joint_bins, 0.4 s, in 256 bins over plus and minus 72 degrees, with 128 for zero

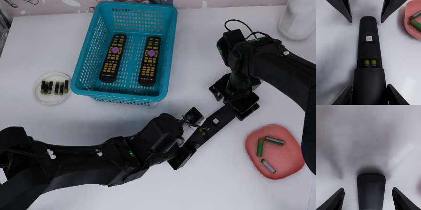R joints 19 120 89 -57 1 68, 377 -181 31, 2 1 -100, -77 -64 -2, 71. L joints -53 107 49 16 -2 -3, 275 -63 38, 47 -58 -67, -77 -64 1, 49. Camera 10 -15 724, 47 4 -88, 3 -100 -3

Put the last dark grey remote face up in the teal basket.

128 128 128 128 128 128 212 128 128 128 128 128 128 114
